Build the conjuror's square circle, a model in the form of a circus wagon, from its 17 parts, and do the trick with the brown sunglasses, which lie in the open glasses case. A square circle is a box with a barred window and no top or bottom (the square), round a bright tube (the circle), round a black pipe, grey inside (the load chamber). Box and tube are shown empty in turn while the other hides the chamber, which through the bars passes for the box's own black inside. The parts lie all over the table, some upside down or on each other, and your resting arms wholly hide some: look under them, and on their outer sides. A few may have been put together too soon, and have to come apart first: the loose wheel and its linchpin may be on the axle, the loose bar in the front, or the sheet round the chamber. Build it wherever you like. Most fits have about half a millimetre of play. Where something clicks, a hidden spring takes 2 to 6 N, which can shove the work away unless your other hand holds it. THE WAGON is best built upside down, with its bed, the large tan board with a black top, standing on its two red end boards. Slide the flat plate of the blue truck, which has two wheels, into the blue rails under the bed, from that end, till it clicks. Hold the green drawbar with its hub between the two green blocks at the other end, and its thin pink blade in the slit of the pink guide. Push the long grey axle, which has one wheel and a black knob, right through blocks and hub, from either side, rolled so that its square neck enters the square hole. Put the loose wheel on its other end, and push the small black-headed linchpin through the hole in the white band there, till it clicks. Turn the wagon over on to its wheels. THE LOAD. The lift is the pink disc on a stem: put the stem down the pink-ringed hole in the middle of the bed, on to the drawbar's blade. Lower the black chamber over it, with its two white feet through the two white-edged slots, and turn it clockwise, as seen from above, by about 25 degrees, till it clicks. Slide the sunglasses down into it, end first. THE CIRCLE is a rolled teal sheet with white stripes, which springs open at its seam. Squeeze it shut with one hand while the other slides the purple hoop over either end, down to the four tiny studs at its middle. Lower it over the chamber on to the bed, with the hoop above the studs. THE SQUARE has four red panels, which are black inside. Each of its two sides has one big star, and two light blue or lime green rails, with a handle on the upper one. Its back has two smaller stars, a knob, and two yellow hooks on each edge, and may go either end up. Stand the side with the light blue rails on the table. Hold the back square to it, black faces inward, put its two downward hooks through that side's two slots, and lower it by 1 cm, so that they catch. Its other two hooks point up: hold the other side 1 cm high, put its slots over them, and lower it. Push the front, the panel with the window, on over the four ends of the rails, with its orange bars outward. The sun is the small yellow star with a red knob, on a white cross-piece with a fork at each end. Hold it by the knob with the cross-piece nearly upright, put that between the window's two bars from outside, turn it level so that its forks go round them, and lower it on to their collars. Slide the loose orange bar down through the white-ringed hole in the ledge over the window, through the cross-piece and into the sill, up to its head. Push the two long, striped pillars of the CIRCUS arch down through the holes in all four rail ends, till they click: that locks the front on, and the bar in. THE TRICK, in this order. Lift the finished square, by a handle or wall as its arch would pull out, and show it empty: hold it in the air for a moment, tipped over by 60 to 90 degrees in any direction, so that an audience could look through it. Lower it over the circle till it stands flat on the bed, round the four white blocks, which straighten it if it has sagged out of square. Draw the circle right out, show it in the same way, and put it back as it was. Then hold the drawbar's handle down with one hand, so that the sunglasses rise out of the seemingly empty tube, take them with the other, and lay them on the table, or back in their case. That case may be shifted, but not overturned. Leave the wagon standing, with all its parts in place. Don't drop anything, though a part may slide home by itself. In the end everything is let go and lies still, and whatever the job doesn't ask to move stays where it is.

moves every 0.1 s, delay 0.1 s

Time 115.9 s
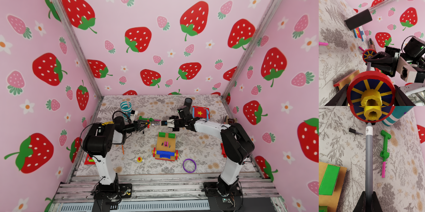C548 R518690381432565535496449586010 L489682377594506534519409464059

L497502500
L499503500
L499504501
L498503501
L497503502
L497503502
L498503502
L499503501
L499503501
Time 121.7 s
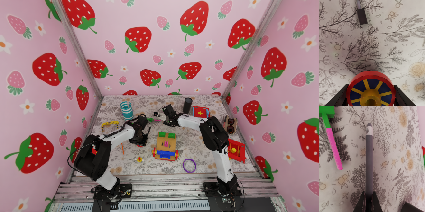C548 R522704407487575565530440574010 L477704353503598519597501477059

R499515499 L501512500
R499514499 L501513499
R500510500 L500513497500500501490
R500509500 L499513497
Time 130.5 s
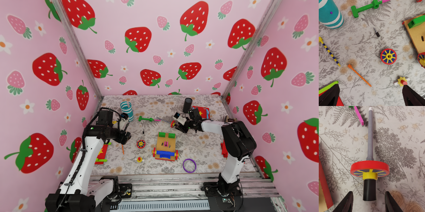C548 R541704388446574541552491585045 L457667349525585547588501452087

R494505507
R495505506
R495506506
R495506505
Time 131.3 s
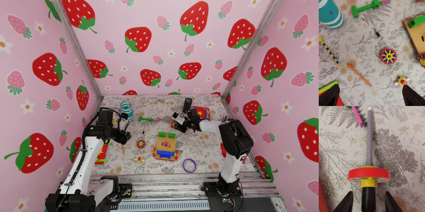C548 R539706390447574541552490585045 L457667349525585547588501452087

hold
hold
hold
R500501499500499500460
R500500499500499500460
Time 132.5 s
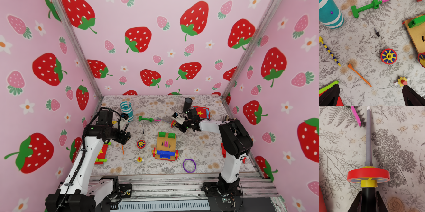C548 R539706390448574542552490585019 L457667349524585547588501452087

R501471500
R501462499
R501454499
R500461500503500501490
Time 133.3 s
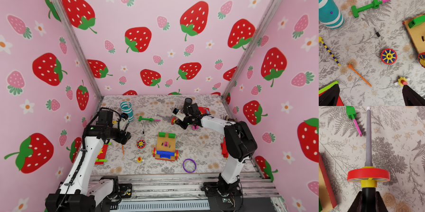C548 R539696390448576540552491585019 L457667349524585547588501452087

R500487500503500501490
R500487501503500501490
R500489501503500501490
R500494501
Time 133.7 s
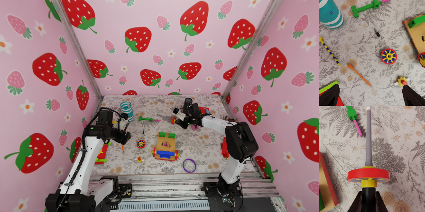C548 R540694390448575541552490585019 L457667349524585547588501452087

hold
hold
hold
R513499494497498502490 L503503505500495499494
R526496486494495504490 L505506510499490498494
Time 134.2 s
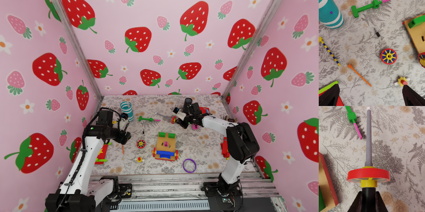C548 R540693390448574541552490585019 L457667349524585547588501453087

R536494479491492506490 L507509516499485497500
R530497480492493505490 L506505514500488498500
R526501473489490506490 L505504516501486497493
R525505467487488507490 L505503518501484497493
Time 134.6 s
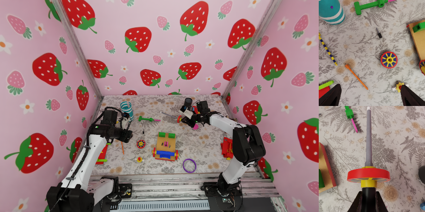C548 R550689389444574538551494586019 L458671351521586546592498462081

R531503462485487508490 L507506521501482497500
R536498464486487509490 L508507522501481497492
R534493463486486510490 L507507522501480497492
R530490463487485511490 L506505523501479496500
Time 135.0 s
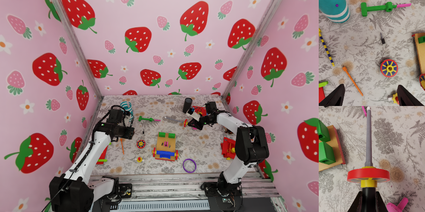C548 R562690382439575525544506590019 L461674356516587547597496476071

R530497461485485512490 L506505523501479496493
R530506458482485513490 L507504523502479496493
R529512457480486513490 L508501524503479496500
R526516457481487513490 L508499526504479496493
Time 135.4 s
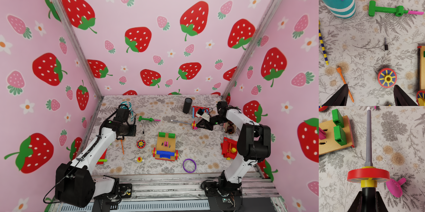C548 R575688376433573513534514593019 L463679361509588546600493494063

R524518459483488514490 L508498527504479496493
R522519461484489514490 L508496528504480496500
R520523464484490514490 L509495527504480496493
R518526466485491513490 L509496526504480497493
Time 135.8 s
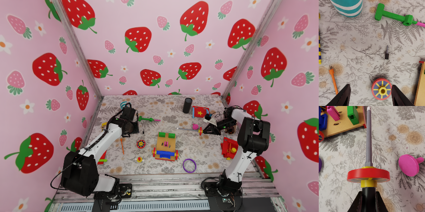C548 R586695368428569498523526594019 L466682366503589545599490512055

R517528468485491512490 L509497525504480497500
R510518472487493510490 L510500527503477496492
R503507477489495508490 L510502530503474496492
R496497481490497506490 L512504532502472496489
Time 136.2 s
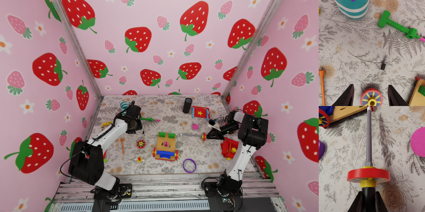C548 R593704364424564490515532594019 L469685372497590544594488531045

R495494483489499506490 L512505531502471496493
R495495483488500506490 L511505529502471496490
R495495483488500506490 L510507526500471496493
R494496484489500506490 L509508524499471496494
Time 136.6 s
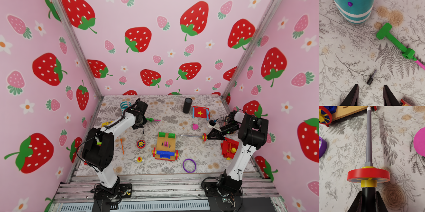C548 R593704363424564488512532594019 L473689382490590542583484554032

R495497487490500505490 L509509523498471497500
R497496491493501503490 L509510521498471497500
R498496494496501502490 L509511520497471498500
R499497497 L508512518497471498500
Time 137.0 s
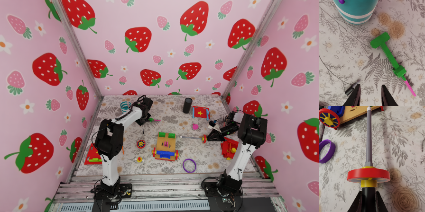C548 R592704360422560483510540591019 L478693392485592537564481574029

R499498499 L508513517496471498500
L503509507496479500500
L503508504496481501500
L502507502496482501500
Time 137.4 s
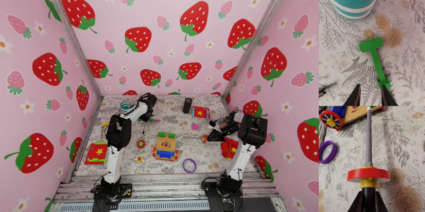C548 R592703359421559482510541591019 L481697400481593532543479588029

L504507506496483501500
L502508501496487502500
L500507497495489503500
L499506496495490503500
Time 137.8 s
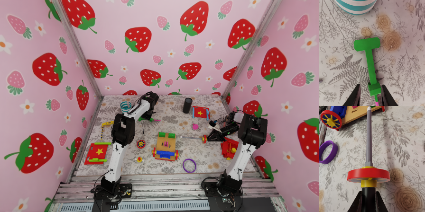C548 R592703359421559482510541591019 L483699404480594528529479593029

L500505500496490502500
L500506499496491502500
L499508498495491503500
L499508497495491503500
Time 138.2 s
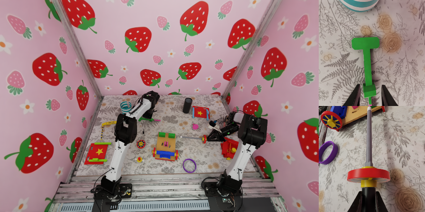C548 R591703359421559482510541590019 L484700406479594525520479596029

L498507496495493503500
L497505492495495503500
L496504491495497503500
L496503491496498503500
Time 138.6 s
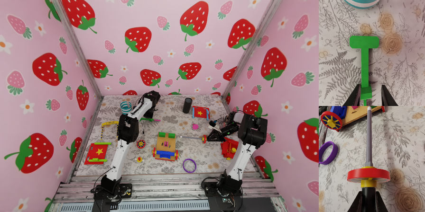C548 R591703359421559482511542590019 L484701408478595523514480597029

L497503493497499503500
L498504493497500503500
L497504493496500503500
L497503493497500503500
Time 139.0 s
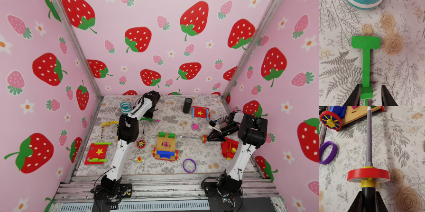C548 R591703359421559483511541591019 L484701407477595522514481597029

L498503495498500503500
L499501498
hold
hold
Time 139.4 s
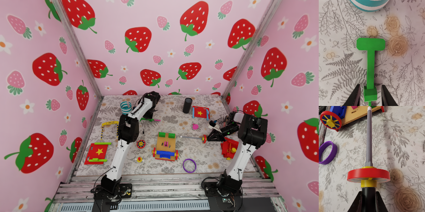C548 R592703359421559483511541591019 L484702406475595519514484598029

hold
hold
hold
hold
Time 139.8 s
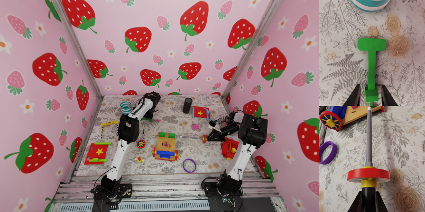C548 R592703359421559483511541591019 L484702405474595519514484598029

L500507502500500499494
L499512503500500499494
L499517504
L498519504
L498516503
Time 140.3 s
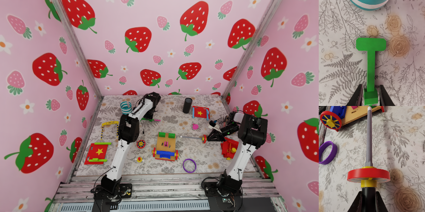C548 R592703359421559483511541591019 L484704406474595520514484598024

L498513503
L497511503
L497512503
L496513503
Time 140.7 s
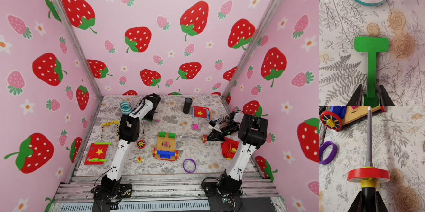C548 R592703359421559483511541591019 L484707406475595520514483598024

L495514503
L495512503
L495509503
L496507502
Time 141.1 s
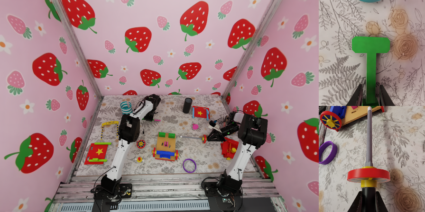C548 R592703359421559483511541591019 L484709407475595520514483598024

L496506501
L496505500
L496505500
L496504500
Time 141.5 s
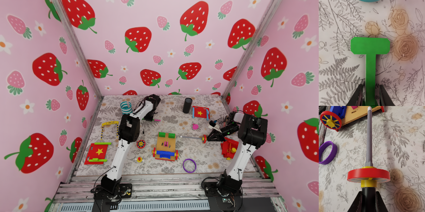C548 R592703359421559483511541591019 L484710407475595520514483598024

L498502501
hold
L502500499
L502500499
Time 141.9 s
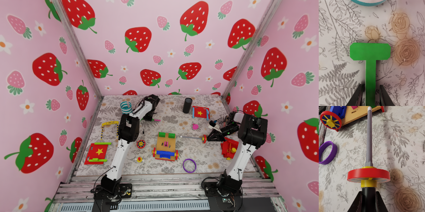C548 R592703359421559483511541591019 L482711408474595520514483598024

L502500499
L502499499
hold
hold
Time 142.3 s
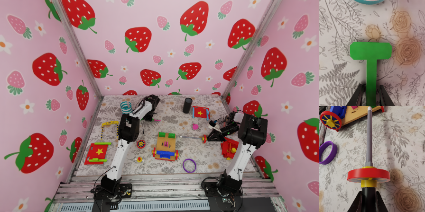C548 R592703359421559483511541591019 L482711407475595519514484598024

hold
L500499500500500500477
L500499500500500500477
L500499500500500500488
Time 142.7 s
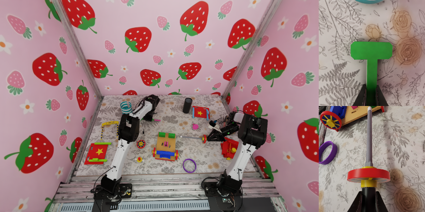C548 R592703359421559483511541591019 L483711407475595519514484598013

L500499500500500500489
L500499500500500500489
L499495500
L498492501
L502484498
L506476496
L507470494
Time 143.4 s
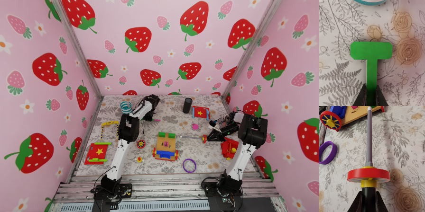C548 R592703359421559483511541591019 L482709407475595519514485598013

L507468492
L506474493
L505478496
L502483498
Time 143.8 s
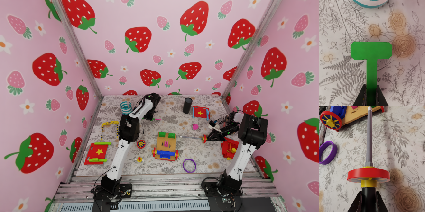C548 R592703359421559483511541591019 L484705405474595517515486598013

L501484500503498499490
L502485501503498499490
L502485501503498499490
L502485502503499499490
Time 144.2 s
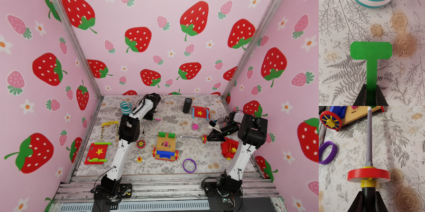C548 R592703359421559483511541591019 L484705405474595517515487598013

L502488501503499499490
L501491501
L501493501
L500497500
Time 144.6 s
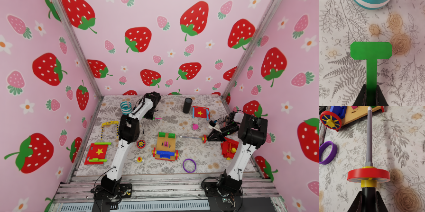C548 R592703359421559483511541591019 L484701405475595519513484598012

hold
L499503500
L499503500
L499502500
L499502500
L499502500
L499502500
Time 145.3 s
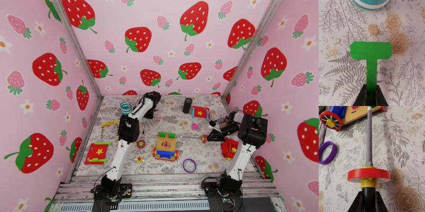C548 R592703359421559483511541591019 L484701405475595519513484598012

hold
hold
hold
hold
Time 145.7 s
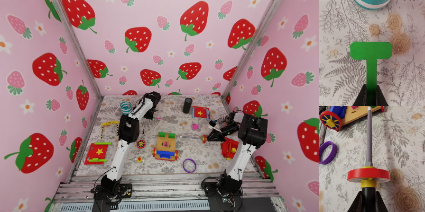C548 R592703359421559483511541591019 L484701405475595519513484598012

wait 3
L506495496500507500490
L512490491500514501490
L518485487501521501490
L524480488502525501490
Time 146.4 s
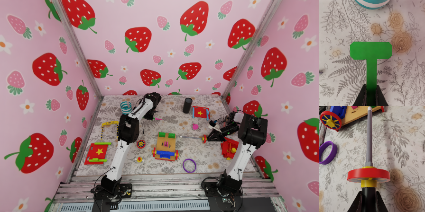C548 R592703359421559483511541591019 L485701403475595519519485597012

L525479490502526500490
L524482492502526501490
L522486491501526501490
L522488489500527501490
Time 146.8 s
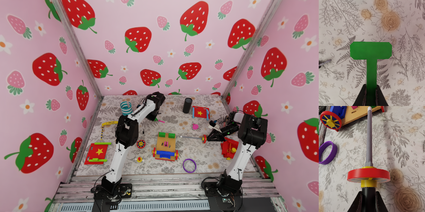C548 R592703359421559483511541591019 L492694398480594527542484589012

L523489489501527501490
L525489489501528500490
L526491489501528500490
L527492489500528499490
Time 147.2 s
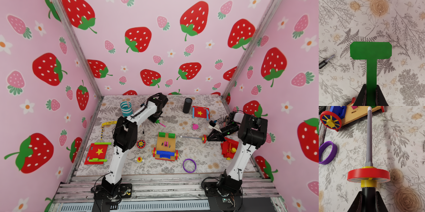C548 R592703359421559483511541591019 L497690393484594531563486576012

L527495489500528499490
L527497489500528499490
L528499488501528499490
L529500489501528499490
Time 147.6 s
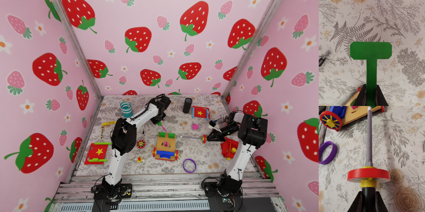C548 R592703359421559483511541591019 L504689389491594534581487558012

L529502489501528499490
L530503490501528499490
L529504489501528498490
L530505489501528498490
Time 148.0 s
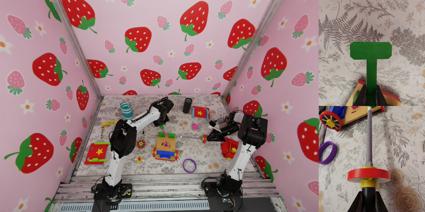C548 R592703359421559483511541591019 L510690384497594535593489535012

L524502494502521497490
L523501495502520497490
L522501496502518497490
L522501495501518497490
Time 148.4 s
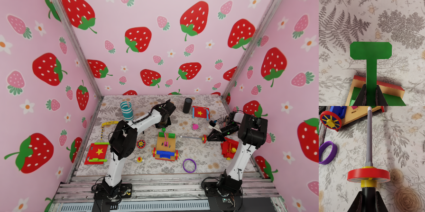C548 R592703359421559483511541591019 L515692380503594535598490516012

L519500496501514497490
L517500496501513497490
L516500497501512497490
L516500496501512497490
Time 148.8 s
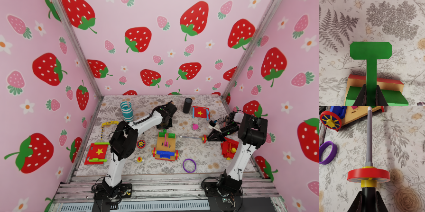C548 R592703359421559483511541591019 L518693379507594534600491504012

L517500496501512496490
L517500496501512496490
L516499497501511496490
L514498499501508496490
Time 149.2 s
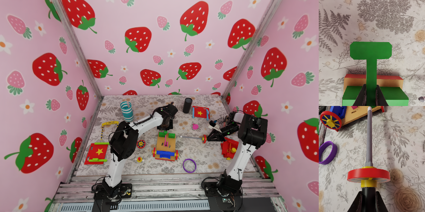C548 R592703359421559483511541591019 L520694377510594534600492495012

L512497500501506496490
L510497501500504496490
L510497501500504496490
L510497501500503496490
